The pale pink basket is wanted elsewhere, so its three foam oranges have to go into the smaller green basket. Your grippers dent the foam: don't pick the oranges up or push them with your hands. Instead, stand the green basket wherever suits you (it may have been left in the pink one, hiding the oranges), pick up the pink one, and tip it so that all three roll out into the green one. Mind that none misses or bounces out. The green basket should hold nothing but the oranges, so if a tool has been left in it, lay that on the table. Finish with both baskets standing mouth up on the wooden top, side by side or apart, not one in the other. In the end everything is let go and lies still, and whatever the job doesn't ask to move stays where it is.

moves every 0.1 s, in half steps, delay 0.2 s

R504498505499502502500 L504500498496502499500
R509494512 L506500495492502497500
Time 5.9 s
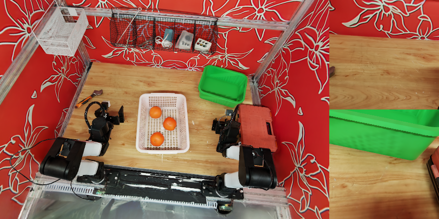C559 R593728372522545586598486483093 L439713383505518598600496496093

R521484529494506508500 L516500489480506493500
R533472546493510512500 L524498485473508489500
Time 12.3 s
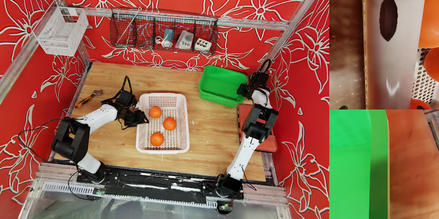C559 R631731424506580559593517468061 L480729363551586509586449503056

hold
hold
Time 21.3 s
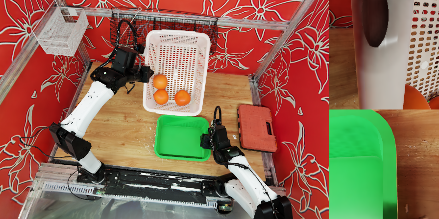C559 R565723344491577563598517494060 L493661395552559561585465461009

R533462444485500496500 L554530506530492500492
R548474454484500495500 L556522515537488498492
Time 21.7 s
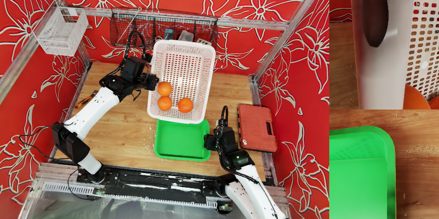C559 R569711339491574566598518492060 L501672391551559563586471457009

R536492482487486497500 L530480533537482491492
R523496487489482501500 L517474533532484492492
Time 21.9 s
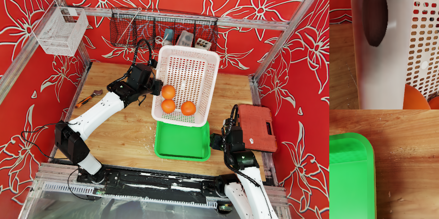C559 R576709338496576565598517486060 L505675391550556566586474456009

R514498488490482503500 L510476530525486494492
R510496490493484502500 L505482526519486495492
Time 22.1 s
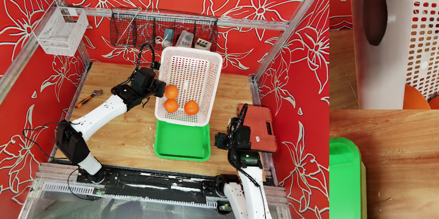C559 R580708338496577564598515487060 L508675392550550570586476456009

R503494492493484502500 L503490522515488497492
R502496494493486502500 L505498519512490497492
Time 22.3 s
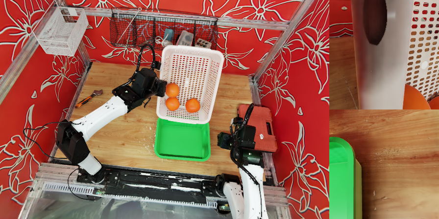C559 R582707338496578563598515487060 L508673393550547573587476456009

R502498494495488504500 L504502518510492497492
R503500492495490504500 L502500517508492499492
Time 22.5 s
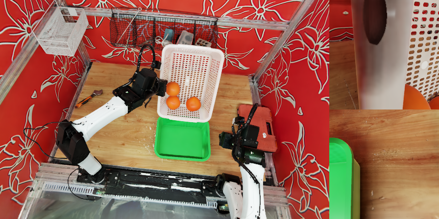C559 R583706338495578563598515489060 L508673393549546574587476457009

R502498491495490504500 L502498517508492499492
R500496493495490504500 L502498517508492499492
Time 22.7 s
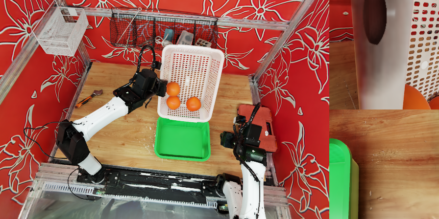C559 R585706338495578562598515490060 L509673393549546574587476457009

R496500495496492505500 L502498517508492499492
R490504493496492505500 L502498517508492499492
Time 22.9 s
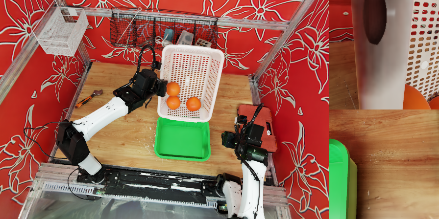C559 R586705338495578562598514490060 L509673393549546574587477457009

R489506491496492505500 L501500516506492499492
R489506491496494505500 L500504513503494500492
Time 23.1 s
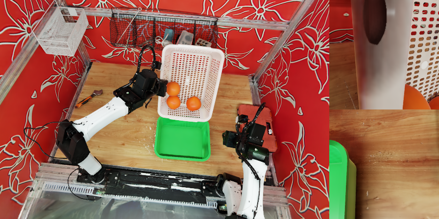C559 R586704338494578562599514491060 L509672394549544576587477457009

R490506493495494504500 L501506508
R490506493495496504500 L500506503
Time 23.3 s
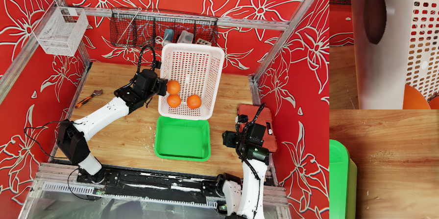C559 R586704338494578562599514492060 L509672395547543577588478458009

R490506493496496505500
R494504495
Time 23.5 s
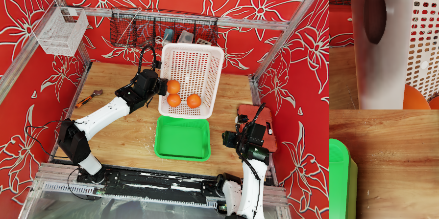C559 R585705338493579561599515492060 L509673396546543578589478459009

R497502498
hold
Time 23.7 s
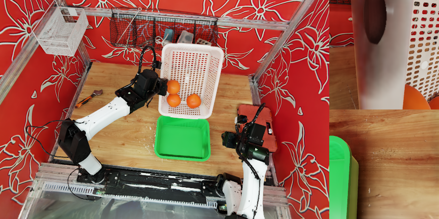C559 R585705338491579561598516493060 L509673396546543578589478459009

hold
hold
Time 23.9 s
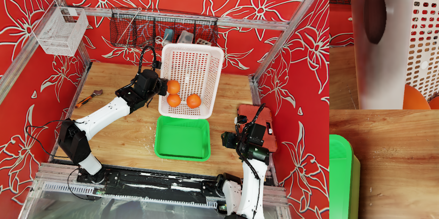C559 R585705337491579561598516494060 L509673396546543578589478459009

L500498493503502500492
L500498487507502498492
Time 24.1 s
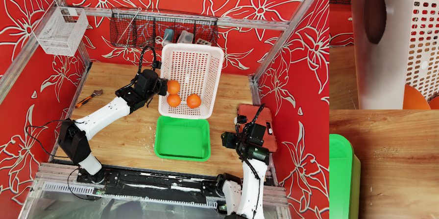C559 R584705337491579561598517494060 L509673396546543578589478459009

L498496470517502498492
L494486455527500498492
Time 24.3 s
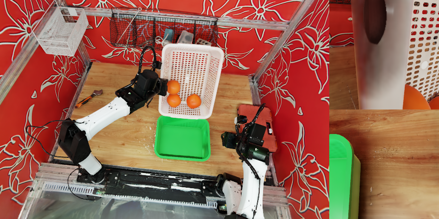C559 R585705337491579561598517494060 L509675395547543577588478459009

L490468444536500495492
L490446444546498490492
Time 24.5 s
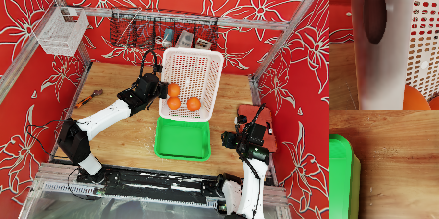C559 R585705337491579561598517494060 L509680392546544577589481458009

L488436456548496487492
L487438465547494485492
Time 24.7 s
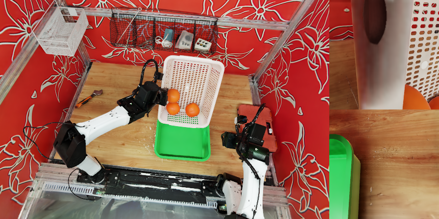C559 R585705337491579561598517494060 L510682386548539579588485455009

L485442473541494486492
L484448478537494488492
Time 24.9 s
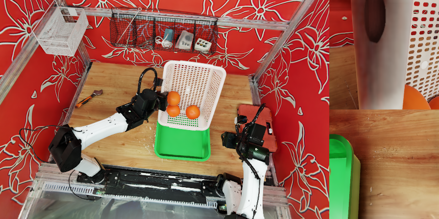C559 R585705337491579561598517494060 L510680382549530582587487452009

L485448481533494490492
L486446482530494490492
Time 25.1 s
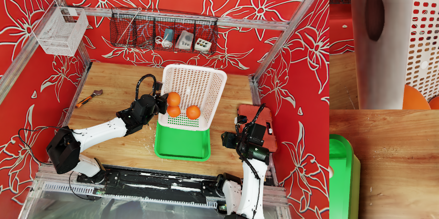C559 R585705337491579561598517494060 L509680380549524584587490452009

L486446482529496489492
L485450481527496491492
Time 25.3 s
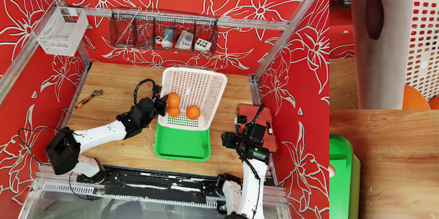C559 R585705337491579561598517494060 L509680378549519585587492451009

L486454479527496491492
L486456479524496491492
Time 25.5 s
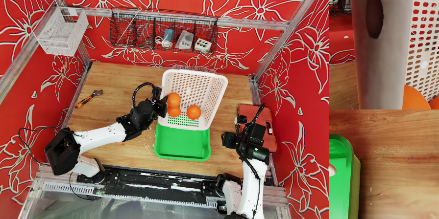C559 R585705337491579561598517494060 L509679377549515586587494451009

L489456479524496491492
L486454479524496491492
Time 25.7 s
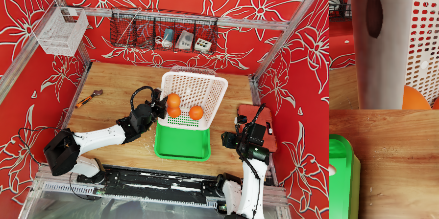C559 R585705337491579561598517494060 L509678375550511586587496451009

L486452479524496491492
L484454478524496491492
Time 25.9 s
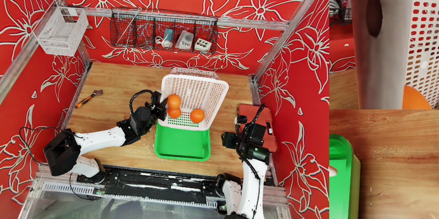C559 R585705337491579561598517494060 L509678373550507586587498450009

L485454476524496491492
L485456476524496491492
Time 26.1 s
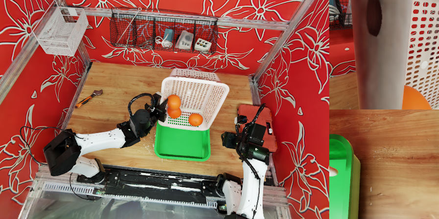C559 R585705337491579561598517494060 L509677372550503587587500450009

L485458476524496491492
L484460478522496491492
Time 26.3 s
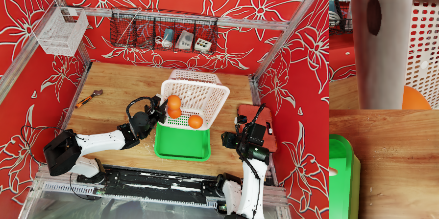C559 R585705337491579561598517494060 L509676370550499587587501450009

L486462482519496492492
L488466483518498493492
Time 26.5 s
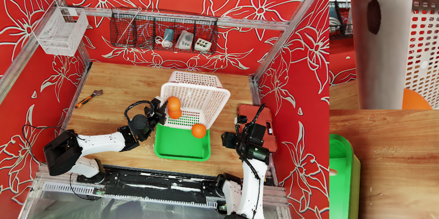C559 R585705337491579561598517494060 L509675368550495586587503450009

L488472483518498496492
L489478481517498498492
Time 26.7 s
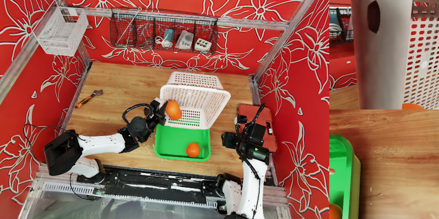C559 R585705337491579561598517494060 L509673367550490586587503450009

L492484484514498498492
L493488487513498500492
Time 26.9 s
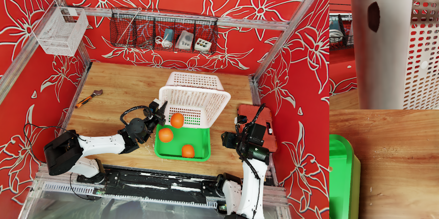C559 R585705337491579561598517494060 L508672365549487586587504451009

L495494494509498502492
L496502499504498505492
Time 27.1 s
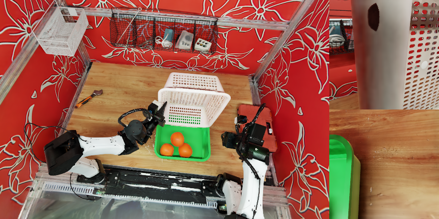C559 R585705337491579561598517494060 L507670364549483586587503451009

L499508502501498506492
L500512500500498507492
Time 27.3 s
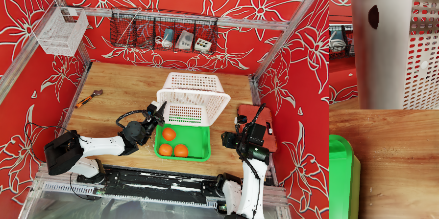C559 R585705337491579561598517494060 L507669364548480585587503451009

L500512500500498507492
L502512501500498507492
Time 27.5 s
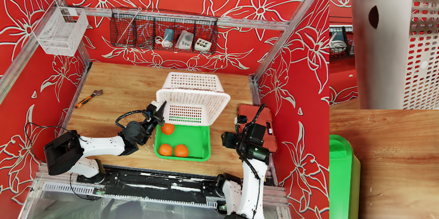C559 R585705338491579561598517494060 L507669364548480586588503452009

L502510501500500507492
L502508501
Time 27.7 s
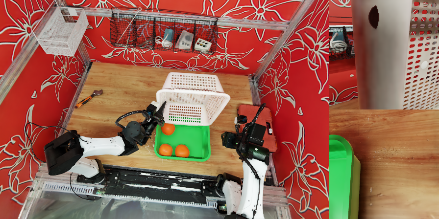C559 R585705338491579561598517494060 L507669364548480586588504452009

L502508501
L502508501
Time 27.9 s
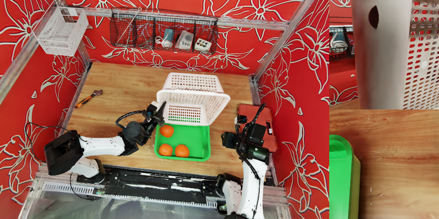C559 R585705338491579561598517494060 L507669364548480586588505452009

L502506501
L503504500
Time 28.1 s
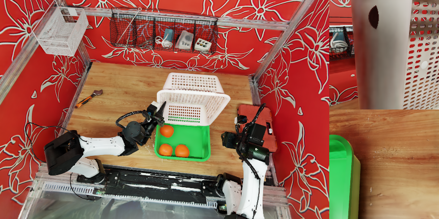C559 R585705338491579561598517494060 L507669364548481586588505452009

hold
hold
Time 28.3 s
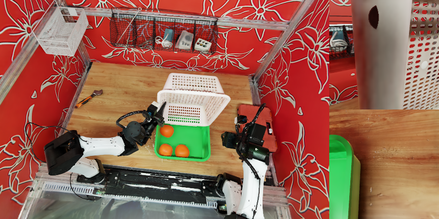C559 R585705338491579561598517494060 L507670364548482586588506452009

hold
hold
